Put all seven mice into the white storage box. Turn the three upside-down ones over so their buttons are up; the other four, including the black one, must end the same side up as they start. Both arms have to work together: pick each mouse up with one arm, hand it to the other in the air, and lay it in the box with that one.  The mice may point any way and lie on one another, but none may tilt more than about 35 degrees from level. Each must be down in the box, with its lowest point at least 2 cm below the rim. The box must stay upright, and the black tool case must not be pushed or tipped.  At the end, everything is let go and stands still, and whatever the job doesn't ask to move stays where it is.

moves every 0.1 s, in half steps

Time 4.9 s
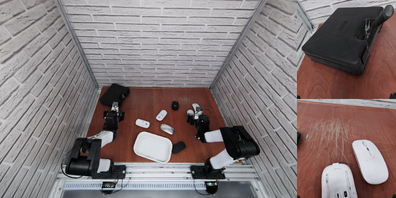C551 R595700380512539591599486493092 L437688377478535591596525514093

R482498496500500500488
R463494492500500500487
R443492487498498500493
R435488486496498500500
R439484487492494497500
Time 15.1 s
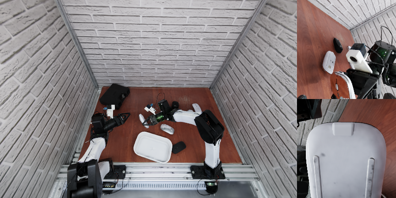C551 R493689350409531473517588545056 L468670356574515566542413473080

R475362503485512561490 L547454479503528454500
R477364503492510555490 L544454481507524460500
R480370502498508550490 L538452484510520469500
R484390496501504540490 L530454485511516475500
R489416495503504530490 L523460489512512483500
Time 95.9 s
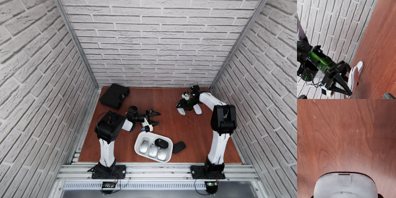C551 R565702392449585515585552497055 L521680356600499495499594466079

R432424458491512563490
R432422464493512564490
R429420470495510564490
R427422469495510564490
R425422469495508564490
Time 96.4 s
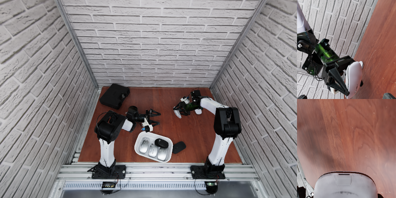C551 R555698383426566513564575482055 L521680356600499495499594466079

R423420469497508564490
R419418469498506566490
R421416471498506566490
R422414475500506566490
R426412477500506566490
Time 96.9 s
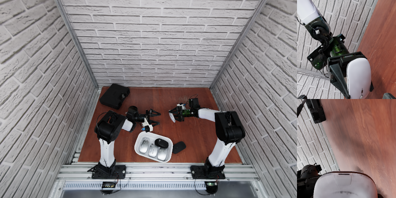C551 R542696373410540515534588468055 L521680356600499495499594466079

R430410480505504563490
R446408494510502552490
R454408497515500544490
R460422493514500536490
R463442488509498529490
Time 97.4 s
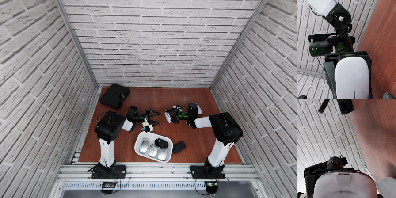C551 R533689370403517518510593465055 L521680356600499495499594466079

R467454486507498525490
R477458493508500519490
R483464494508502515490
R484468496509502511490
R481474494509502509490
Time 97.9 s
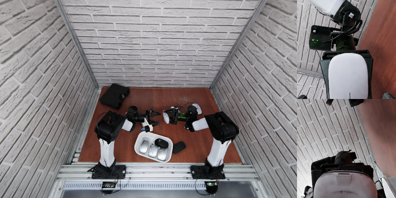C551 R529686367402509518502593464055 L521680356600499495499594466079

R481478492507500507490
R483480492507500505490
R488482499507502505490
R494484501507502505490
R496484502507502505490
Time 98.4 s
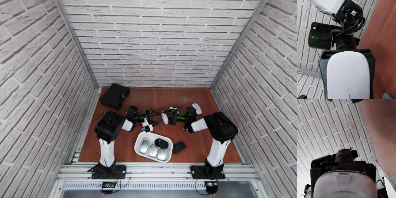C551 R527686366402507517501594465055 L521680356600499495499594466079

R496484502508502503490
R496484502506500503490
R496484502508500503490
R496484502508500503490
R498486502506500503490
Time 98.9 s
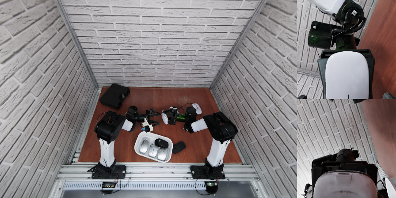C551 R526685366402506518500594466055 L521680356600499495499594465079

R498490502
R500492502
R500494502
R500494502
R500496502
R500496502
R500496502
R500496502
R500496502
R500496502
R500496500
hold
L516500498
L530500497
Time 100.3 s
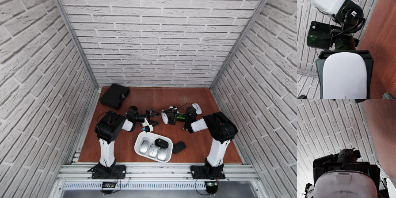C551 R526684366402506518500594467055 L522680356600499495499594465079

L536498498
L529498507
L522500517
L520502518
L522506515
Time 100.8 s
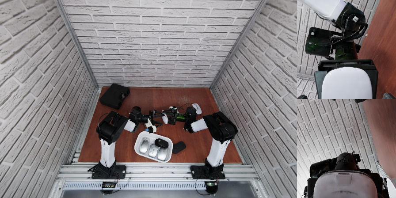C551 R526684366402506518499594467055 L527678354600499494499594466079

L522508515
L518512514
L518514516
L518518516
L514518516
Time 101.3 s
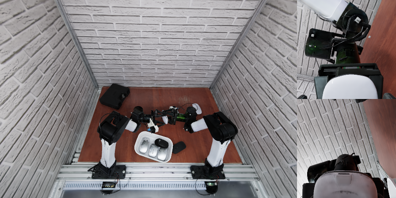C551 R526684366402506518499595467055 L530677354600498494500594467079

L510516515
L506516515
L507516513
L505514513
L505516513
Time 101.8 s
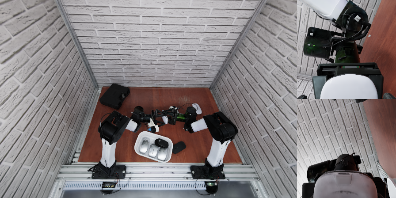C551 R526684366402506518499595467055 L531678355600499495499594467079

L505512511
L503508506
hold
hold
hold
hold
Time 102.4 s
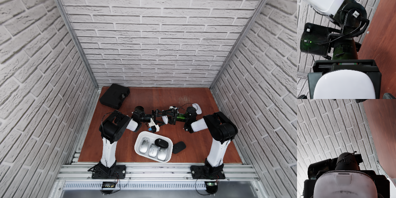C551 R526684366402506518499595467055 L531679356600499495499594466079

L500500500500500500461
L500500500500500500461
L500500500500500500480
L500500500500500500485
L500500500500500500485
L500500500500500500485
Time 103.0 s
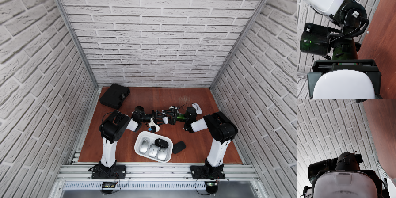C551 R526684366402506518499595467055 L531680356600499495499594466056

R500500500500500500525
R500500500500500500525
R500500500500500500518
hold
L500496500
L500496500
R518502498 L500496500
R537502494 L500496500
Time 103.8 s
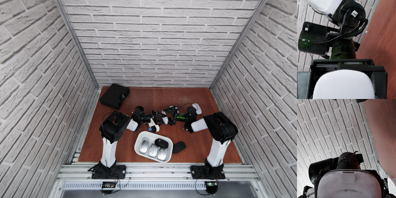C551 R527684366402505518499595468079 L531680356600500495499594465056

R549508479493502491500 L494500483498498504490
R560514467488504483500 L488506466495496509490
R550524453479504471500 L485508452488490521490
R542538447472506463500 L484498446484486530490
R537562442461508455500 L488494450482484536490
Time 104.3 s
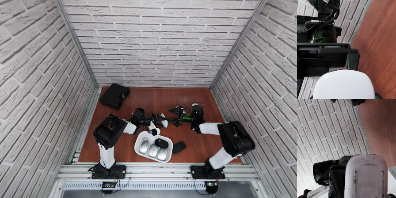C551 R536679361404516522508594466079 L530680350600509500492591459056

R539580440453512450500 L487506454477480542490
R541590438450514448500 L483528454470480547490
R541584438450514448500 L479544451466478550490
R539572440454512448500 L477546451466478552490
R537562440456512449500 L477540451466478550490
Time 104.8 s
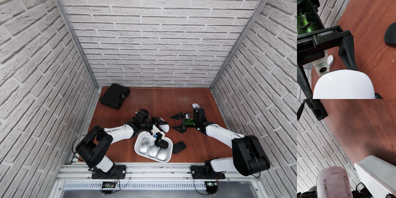C551 R542688352415547524528579445079 L529681340594535507475579444056

R536558436458512449500 L479528453468478549490
R536558434458512449500 L481518458470476547490
R538556434458512449500 L481514458470474547490
R540552434458512449500 L479514457470474547490
R542550434458514449500 L477516457468474547490
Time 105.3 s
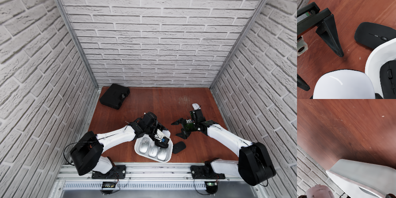C551 R547695342433572517544557430079 L529684330578561508461559429056

R542548434458516449500 L475516457469472545490
R544546433458518447500 L475516455471472545490
R544544433460518447500 L475520455471472545490
R546544433460518447500 L475524455468472547490
R548544435460520447500 L475530457468472549490
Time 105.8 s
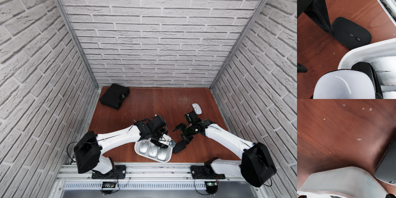C551 R551700331456589506551530419079 L528685321559581506458537417056

R552548436458520447500 L473532455468472549490
R552554434458520447500 L473530453468474549490
R549552441467516458500 L471530452468474549490
R544548451474512467500 L473530453468474547490
R537536462480510478500 L471530456473476543490
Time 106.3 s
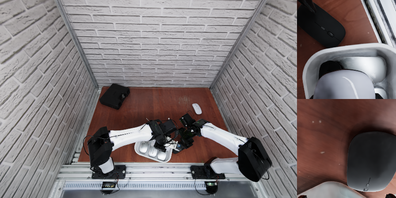C551 R555706325474596496548510413079 L528690313534594497463511408056

R532532463482506482500 L470528460476478537490
R526524467484504484500 L474524467480482532490
R524520471485502486500 L477516473483484526490
R521520472485502486500 L482514478488488519490
R521520472485502486500 L482514482490492515490
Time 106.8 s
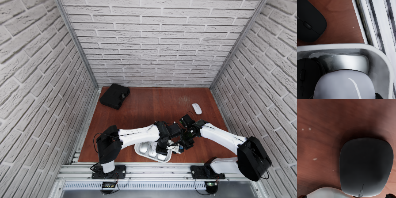C551 R557708324477597495547507412079 L526694309520598491470497405056

R519518472485502488500 L484514484493494511490
R517512478489502491500 L486518484493494509490
R510504487493500495500 L485516486493496509490
R505502494 L485514488493496507490
L485514490495498507490
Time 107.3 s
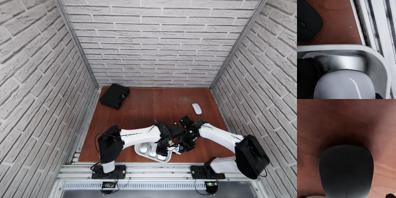C551 R559710321481598489546499411079 L526696308518598490472495404056

L485512490495498507490
R498498504 L485510490495498507490
R498498504 L485512490495498507490
R498498504 L485510490495498507490
R498498504 L487508490495500506490
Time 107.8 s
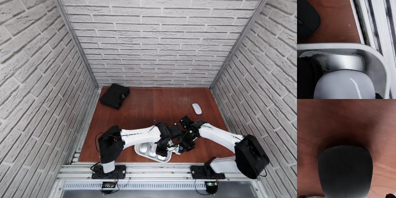C551 R559710321481598489546499411079 L525697307517598489473494404056

R498498504 L491504493
R498498504 L496502496
R498498504
R498498504
R498496504
R498496502
R498496502
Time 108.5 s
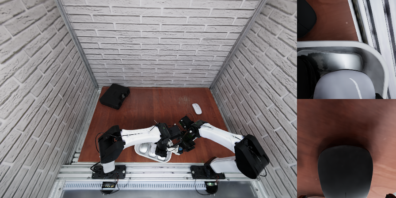C551 R559710321481598489547499412079 L524697307516598488473493404056

R498498502
R498498502
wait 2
R502510502 L506500501
R508524503502498500500 L514502500
R508530503 L514512500
R512538499 L514520502
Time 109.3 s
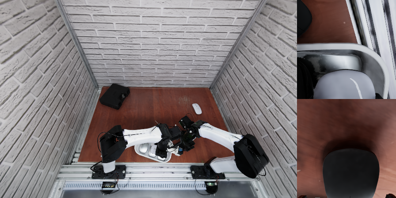C551 R559711322481598490548500412079 L525699306513598487473491404056

R512534497 L514526504
R510530497 L512532503
R508526497 L508534503
R509522495 L510524503
R509520493 L511518505503498494490
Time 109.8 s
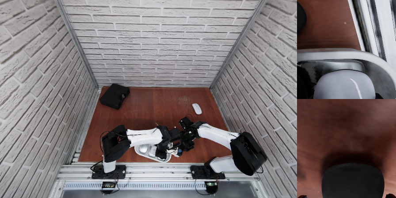C551 R559715323481598491548501413079 L525705306513598487473491404056

R511520493 L513514506503498494490
R511522491 L510518503
R511522491 L508518503
R511522491 L506518503
R511520491 L508516503
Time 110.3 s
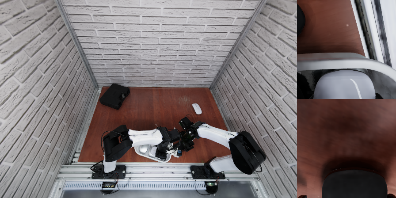C551 R560716323480598491548501413079 L525708306514598487473491404056

R511518489 L508510503
R509516489 L508506503
R509514489 L508502503
R509514489 L506502503
R509514489 L506502503
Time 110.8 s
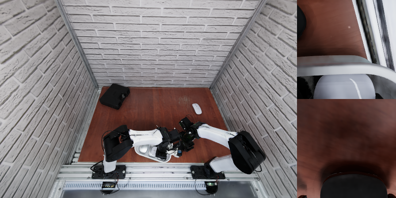C551 R560717323481598490548501412079 L526709306515598487473492404056

R507512491 L504502502
R505506494
hold
hold
hold
hold
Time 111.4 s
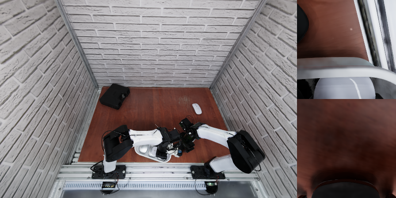C551 R561718322481598489548500412079 L526709306516598488473492404056

R500500500500500500462 L500500500500500500514
R500500500500500500462 L500500500500500500507
R500500500500500500479 L500500500500500500505
R500500500500500500486
R500500500500500500486
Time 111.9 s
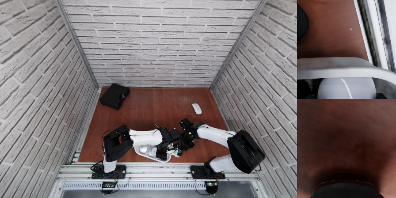C551 R561718322481598489548500412056 L526709306516598488473492404063

R500500500500500500486
hold
R496482498
R493462495
R501434492506488501490 L498480500
R507410493516476504490 L498460500
R513400495522464503490 L500434502506506503500
R519404494522456501490 L506408505514512504500
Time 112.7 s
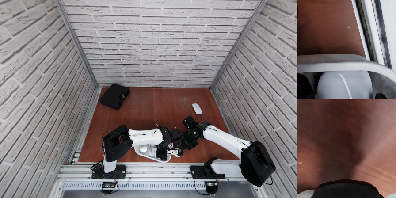C551 R562706321479598495556508418056 L526706306514598488473492404063

R518412502523452497490 L507410511523522507500
R515414510525450495490 L498424514531532512500
R505416523527450495490 L486440518534538518500
R498418534527452495490 L479450524536540522500
R485428543527454495490 L477454528535542526500
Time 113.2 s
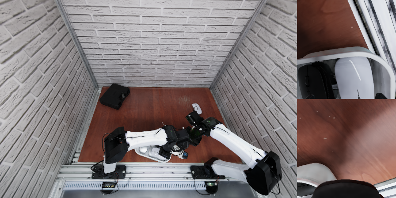C551 R563691324480598504577518439056 L530693308509600502456506410063

R476438548527454495490 L476462531535542528500
R466454548527456495490 L474466531535544530516
R458460552527456495490 L474464533535544532516
R449464557529456497490 L476462535535544532509
R442466564532458498490 L478460538533544532500
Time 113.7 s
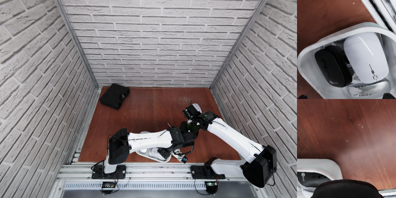C551 R557685332481598510590521463056 L528688311497598520434513426079

R438470567534458500490 L475462539532544534500
R434472567536458500490 L477464542532544536500
R431472571536458500490 L481464542532544536500
R429470572538460500490 L483464542532544538500
R429470574538460500490 L487466545532544538500
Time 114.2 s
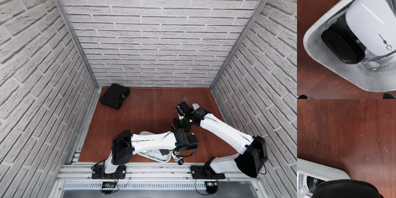C551 R547684341480596518597522490056 L527684317488592538417511446079

R429470574538460498490 L491466545530542540500
R433468577534466500490 L497468546529542542500
R433464579532470502490 L501470546529542542500
R443462572526480503490 L503472543529542544500
R452462565522486505490 L503472543531540544500
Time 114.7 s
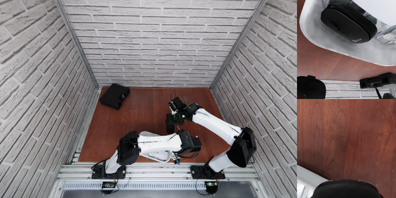C551 R538683352478594526598520510056 L529682323481582554405499467079

R464466546516492504490 L513472546529540544500
R474472531513496506490 L517474548529538546500
R481476522511498505490 L518476550522528535500
R484478518511498505490 L515478548517520526500
R484478518511498505490 L509478543512512517500
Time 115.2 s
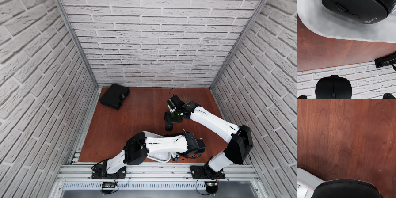C551 R536682355478594527597520512056 L535682329479572566402486483079

R484478518511498505490 L508478539511508513500
R486478518509500505490 L502480536509506511500
R488482515507500505490 L498484536507504511500
R491490507 L496486534507504511500
R496498502 L498486534507502509500
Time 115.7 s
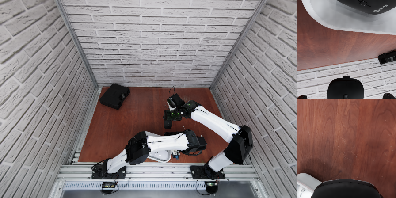C551 R535679358475592531597521513056 L537681332478571567402484485079

L498488536507502509500
R498502498 L498486534507502507500
L495486528507502507500
L495484524507502507500
L496484520507502507500
